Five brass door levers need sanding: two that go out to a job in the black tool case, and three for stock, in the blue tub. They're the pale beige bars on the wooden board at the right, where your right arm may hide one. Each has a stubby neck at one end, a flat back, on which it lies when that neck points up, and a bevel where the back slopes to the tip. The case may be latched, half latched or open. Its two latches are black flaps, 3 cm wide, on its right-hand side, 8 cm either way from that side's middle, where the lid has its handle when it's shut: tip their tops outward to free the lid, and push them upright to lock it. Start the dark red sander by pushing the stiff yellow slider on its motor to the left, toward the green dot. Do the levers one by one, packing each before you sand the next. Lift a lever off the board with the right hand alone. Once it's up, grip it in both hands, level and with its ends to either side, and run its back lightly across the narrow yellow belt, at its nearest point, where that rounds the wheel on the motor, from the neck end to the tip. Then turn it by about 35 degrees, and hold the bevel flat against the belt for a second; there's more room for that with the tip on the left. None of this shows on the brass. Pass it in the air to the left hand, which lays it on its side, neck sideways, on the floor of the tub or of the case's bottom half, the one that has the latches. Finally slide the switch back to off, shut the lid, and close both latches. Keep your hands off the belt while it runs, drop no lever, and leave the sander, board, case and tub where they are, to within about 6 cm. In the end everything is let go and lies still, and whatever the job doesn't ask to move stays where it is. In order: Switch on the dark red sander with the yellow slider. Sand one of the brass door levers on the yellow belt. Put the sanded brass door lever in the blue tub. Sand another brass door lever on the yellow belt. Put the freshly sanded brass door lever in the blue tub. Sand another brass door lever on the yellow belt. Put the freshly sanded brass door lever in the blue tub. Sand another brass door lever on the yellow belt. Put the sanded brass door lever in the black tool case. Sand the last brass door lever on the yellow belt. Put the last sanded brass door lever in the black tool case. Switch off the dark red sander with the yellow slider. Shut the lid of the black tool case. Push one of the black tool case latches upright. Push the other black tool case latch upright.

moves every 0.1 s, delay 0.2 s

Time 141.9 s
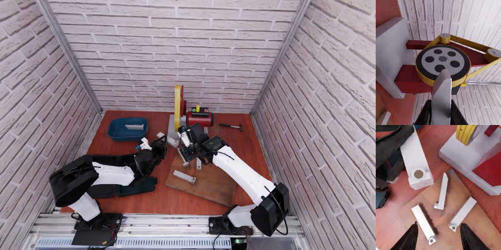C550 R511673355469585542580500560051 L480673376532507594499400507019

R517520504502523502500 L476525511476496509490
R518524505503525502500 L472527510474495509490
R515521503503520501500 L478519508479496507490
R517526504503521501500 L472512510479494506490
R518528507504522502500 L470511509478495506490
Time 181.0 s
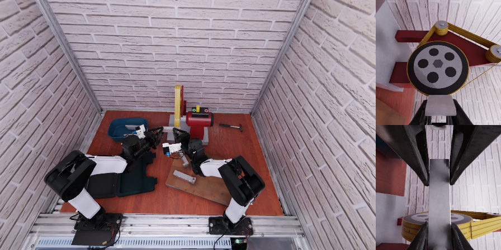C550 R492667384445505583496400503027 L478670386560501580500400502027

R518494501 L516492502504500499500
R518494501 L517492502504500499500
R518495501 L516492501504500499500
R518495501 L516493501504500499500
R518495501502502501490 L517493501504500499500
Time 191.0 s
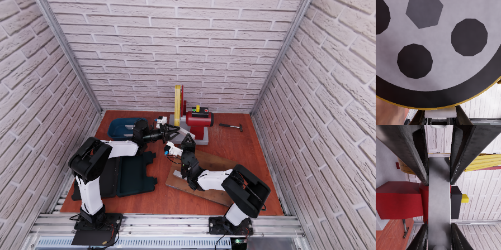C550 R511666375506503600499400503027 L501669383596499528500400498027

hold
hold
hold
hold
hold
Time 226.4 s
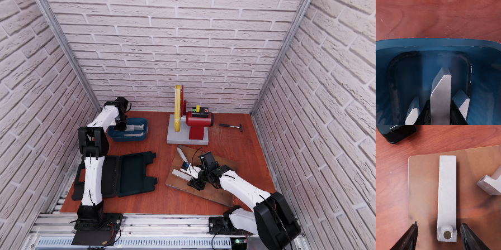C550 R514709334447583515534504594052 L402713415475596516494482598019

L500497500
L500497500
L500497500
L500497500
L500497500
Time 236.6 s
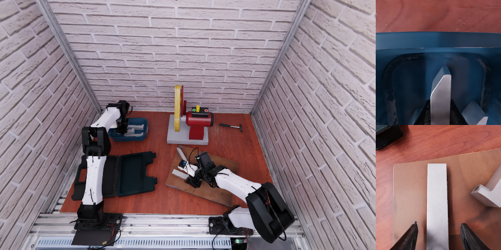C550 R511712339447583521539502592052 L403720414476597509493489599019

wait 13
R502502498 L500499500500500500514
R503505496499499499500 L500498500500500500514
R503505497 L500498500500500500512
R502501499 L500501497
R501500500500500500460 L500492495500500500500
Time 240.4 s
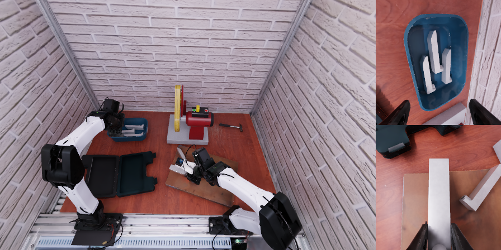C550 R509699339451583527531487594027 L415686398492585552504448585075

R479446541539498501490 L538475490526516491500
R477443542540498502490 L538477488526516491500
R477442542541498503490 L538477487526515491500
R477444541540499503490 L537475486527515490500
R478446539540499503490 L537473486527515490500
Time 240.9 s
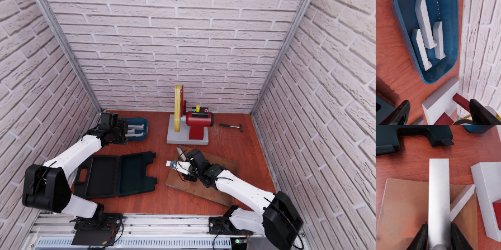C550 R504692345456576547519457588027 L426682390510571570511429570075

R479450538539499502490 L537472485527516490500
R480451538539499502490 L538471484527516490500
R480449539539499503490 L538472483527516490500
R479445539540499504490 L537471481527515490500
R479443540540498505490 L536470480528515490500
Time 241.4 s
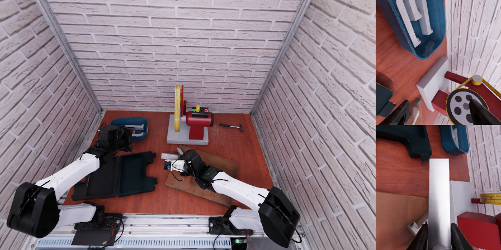C550 R498685354454560566507428569027 L438680381528551581512414550075

R479441540540498505490 L535468479528515490500
R481440543541498506490 L535467478528515489500
R483440545541498507490 L535466476529515489500
R486440546540498507490 L534466478528514489500
R485438543539497508490 L532466480527513490500
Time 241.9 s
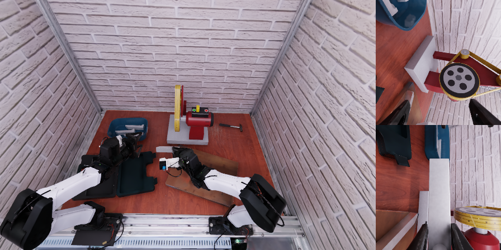C550 R491681365451540578494410542027 L451677373546529584510404528075

R485435535535497510490 L530468491524511491500
R487432525530498512490 L520473495518508493500
R489430520527499514490 L519476499516506494500
R492435515523500514490 L519475504514505495500
R495443514518501513490 L521478509512504496500
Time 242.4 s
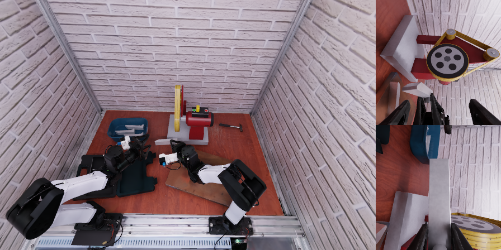C550 R487680375448524582486403519027 L462674370557510582504401510075

R498450512515502512490 L515476509511503496500
R498452511513503512490 L513473508511502496500
R498452510513503513490 L512476507510502496500
R498453510513503513490 L512480507509502497500
R499456509512503512490 L511482506508502497500
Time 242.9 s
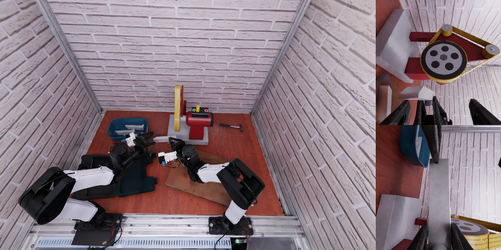C550 R486677376446517582487402512027 L467672375559506580503400506075

R500465505509502510490 L509483505508501498500
R501477502506501507490 L509482504508501498500
R502487501503501505490 L509482504508501498500
R502493500502501503490 L509483504508502497500
R502496500 L507483502508502497500
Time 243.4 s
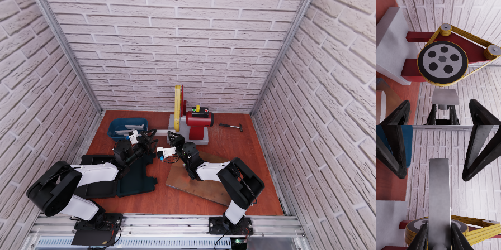C550 R485667379445505584495400502027 L470672378559506580503400505075

R502499500 L506484500507502497500
L504482497507502497500
R501502500 L504482497508502497500
R501502500 L504483497507502498500
R501502500 L504483497507502498500
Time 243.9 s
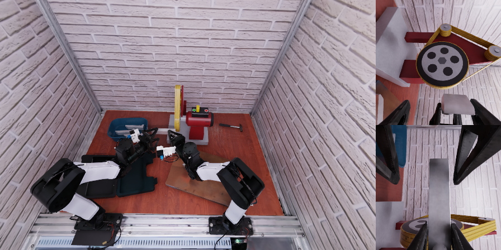C550 R485665379446502584498400501027 L471672380559506580502400505075

R501502500 L504485497506502498500
R501502500 L502487497506501498500
L501490498504501498500
L500494499
R500502499 L500499499
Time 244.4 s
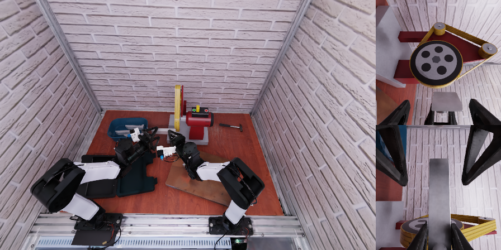C550 R485665379446502584498400501027 L472669380560500580501400500075

R500502499
R500502499
R500502499
R500502499 L500502499
R500502499
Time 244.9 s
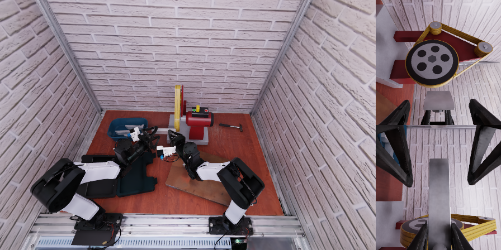C550 R486665379446502584498400501027 L472667379560498580500400498075

hold
L499502500
hold
hold
hold
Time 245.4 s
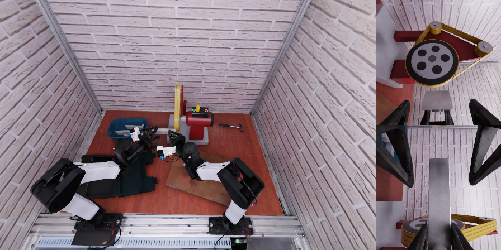C550 R485665379446502584497400501027 L473667379561498580500400498075

hold
hold
hold
hold
hold
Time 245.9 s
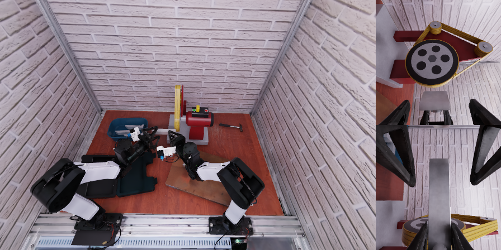C550 R486665379446503584497400501027 L473667379561498580500400498075

hold
hold
hold
hold
hold
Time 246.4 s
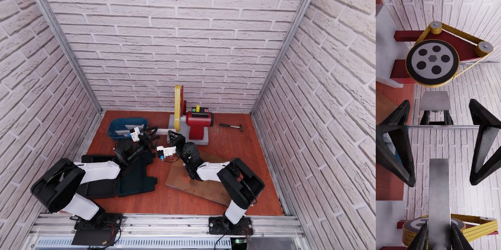C550 R486665379446503584497400501027 L473667379561499580500400498075

hold
hold
hold
hold
hold
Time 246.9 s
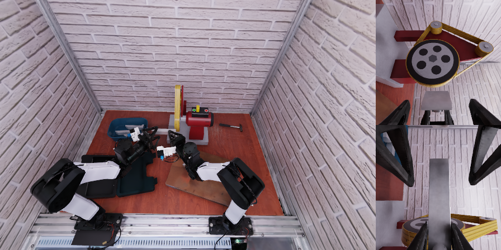C550 R486665379446503584497400501027 L473668379561499579500400498075

hold
hold
hold
hold
hold
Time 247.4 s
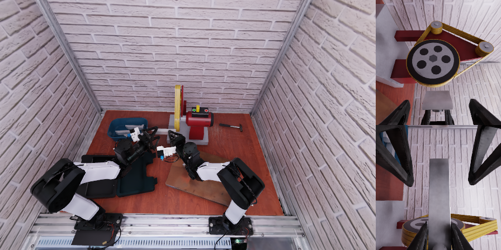C550 R486665379446503584497400501027 L472668379561499579500400499075

hold
hold
hold
hold
hold
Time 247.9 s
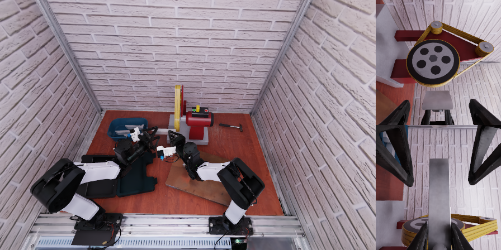C550 R486665379446503584497400501027 L472668379561499579500400499075

hold
hold
hold
hold
hold
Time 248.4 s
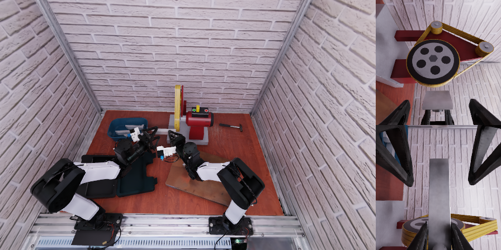C550 R486665379446503584497400501027 L472668379561499579500400499075

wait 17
L499502501500499500495
L498504503500500500495
L497505504500500500495
L499504503500500500495
L498505503500499500495
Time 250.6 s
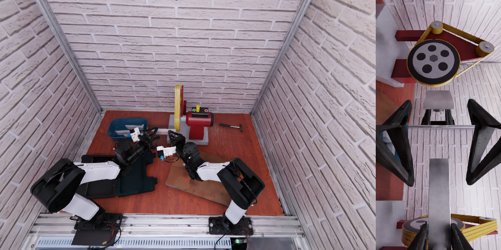C550 R486665379446503584497400501027 L472668379561499579500400499071

L499505503500499500495
L499505503500499500495
L499504503500499500495
L499505503500499501495
L499504503500499501495
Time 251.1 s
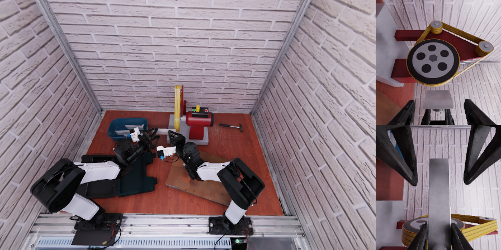C550 R486665379446503584497400501027 L472668379561499579500400498062

L499502502500499500495
L499500502500500500495
L499500501501500500495
L499500501500500500495
L500500500500500500495
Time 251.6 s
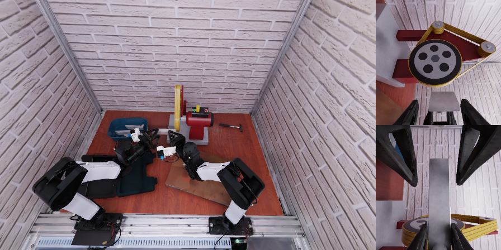C550 R486665379446503584497400501027 L472669380561499579500400499053

L500500500500500500495
L500500500500500500495
L500500500500500500495
L500500500500500500495
L500500500500500500495
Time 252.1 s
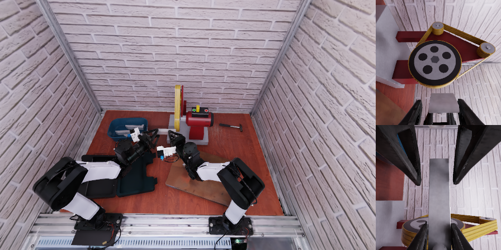C550 R486665379446503584497400501027 L472669380561499580500400499043

L500500500500500500495
L500500500500500500495
L500500500500500500495
L500500500500500500495
L500500500500500500495
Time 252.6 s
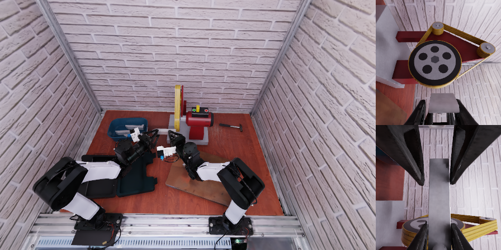C550 R486665379446503584497400501027 L472669380561499580500400499035

L500500500500500501495
L500501500500500501495
L500502500499500501495
L500501500499500501495
L500501500499500501495
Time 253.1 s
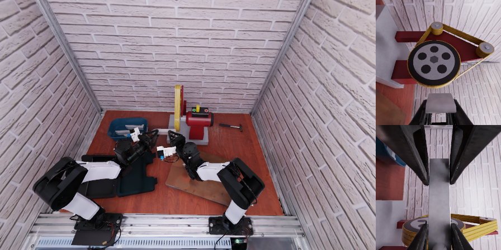C550 R486665379446503584497400501027 L472669380561498580500400498027

L500502500499500501509
hold
hold
hold
hold
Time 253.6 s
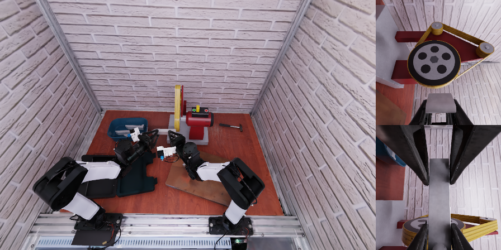C550 R486665379446503584497400501027 L472669380561498580500400498027

hold
R500498500
R500498500
R500498500
R500498500
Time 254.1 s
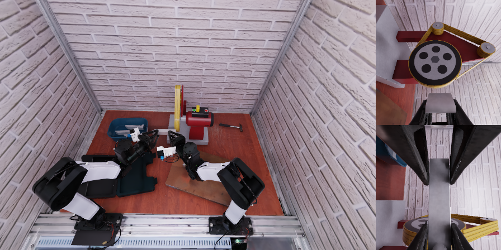C550 R486666379446503584496400502027 L472669380561499580500400499027

R500498500
R500498500
hold
R500498501
R500498501
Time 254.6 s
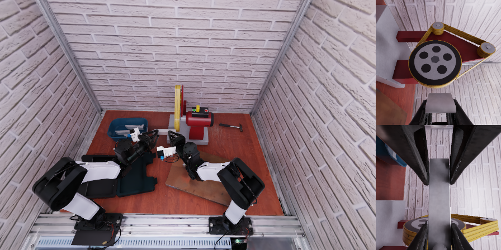C550 R486666379446503584496400502027 L472669380561499580500400499027

R500498500
hold
hold
R500498501
hold
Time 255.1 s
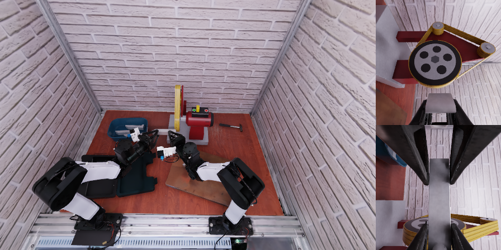C550 R486666379446503584496400502027 L472669380561499580500400499027

hold
hold
hold
hold
hold
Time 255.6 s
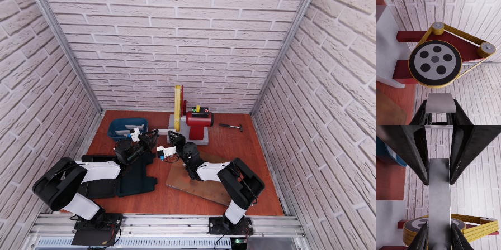C550 R486666379446503584496400502027 L472669380561499580500400499027

hold
hold
hold
hold
hold
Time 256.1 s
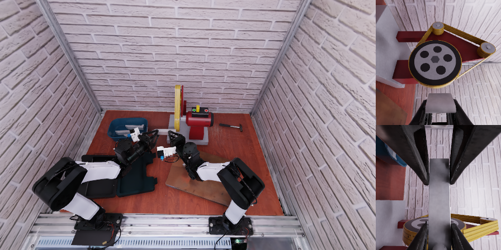C550 R486666379446503584496400502027 L472669380561499580500400499027

hold
hold
hold
hold
hold
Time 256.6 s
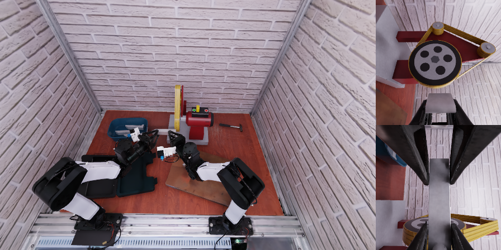C550 R486666379446503584496400502027 L472669380561499580500400499027

hold
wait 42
R500500503 L500501503
R500500505 L500502506499500501500
R500500508 L501502510
R502500511 L502501512
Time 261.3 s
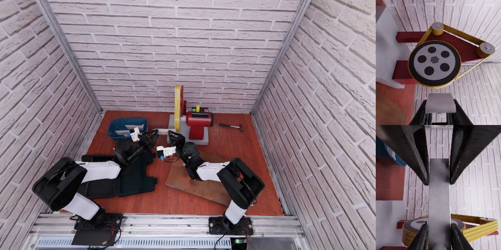C550 R485665379446503584497400501027 L472669380560499580500400498027

R502500512 L503502513
R502500511 L502502513
R503501510 L503503512
R503501510 L504503511499502501500
R506502506 L507503507
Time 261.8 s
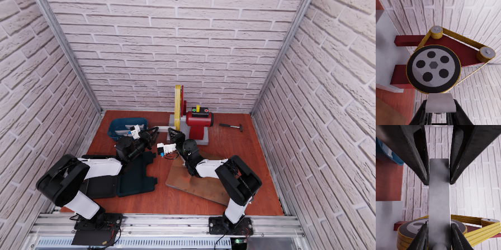C550 R485665383446502584497400501027 L472668384560499580501400498027

R509502502 L510504503
R500500500 L500500500500500500500
R500500500500500500490 L500500500
hold
L502499499
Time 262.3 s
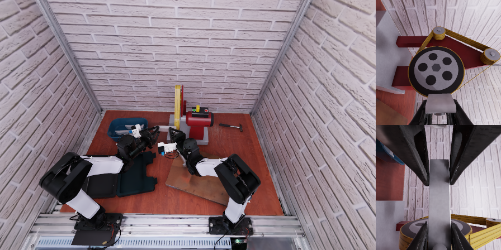C550 R486666385446504584498400503027 L472669386560500580502400499027

hold
hold
hold
hold
hold
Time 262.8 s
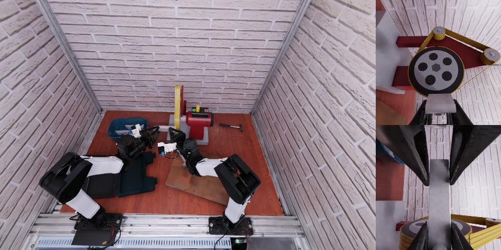C550 R486666385446504584498400503027 L472669386560500580502400499027

hold
hold
hold
hold
hold
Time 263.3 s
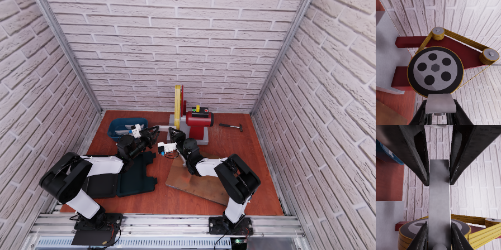C550 R486666385446503584498400502027 L472669386560500580501400498027

hold
hold
hold
hold
hold
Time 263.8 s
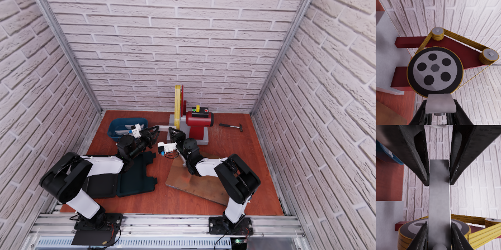C550 R486666385446503584498400502027 L472669386559499580501400498027

hold
hold
hold
hold
hold
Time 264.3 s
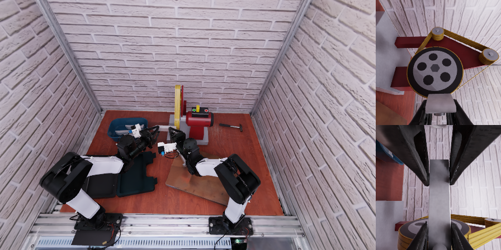C550 R486666385446503584498400502027 L472669386559499580501400498027

hold
hold
hold
hold
hold
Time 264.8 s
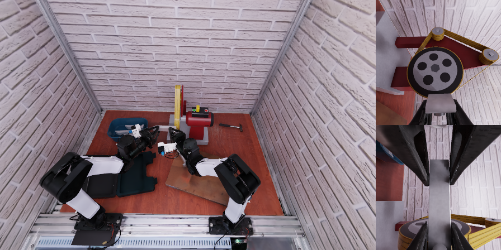C550 R486666385446503584498400502027 L472669386559499580501400498027

hold
hold
hold
R504500500 L503500500
R507499501 L507499500500501501500
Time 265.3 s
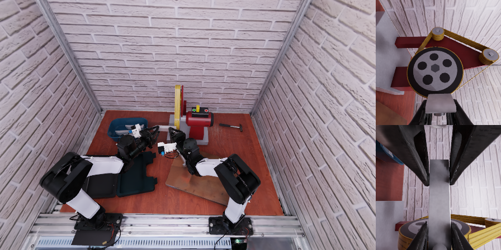C550 R486666385446503584498400502027 L472669386559499581501400498027

R510498501500500501490 L510498501
R514497501 L513497501
R517495501502501501490 L516494501
R519492500503502501490 L518491500502503501500
R500500500500500500490 L500500500500500500500
R500500500500500500490 L500500500500500500500
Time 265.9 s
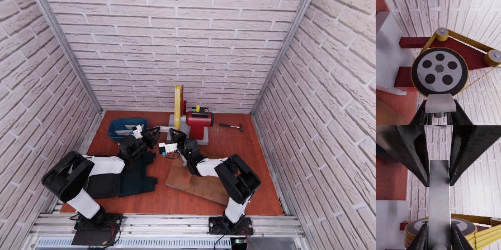C550 R487668385446506584498400506027 L473671387558502582502400501027

hold
hold
hold
L501498499
hold
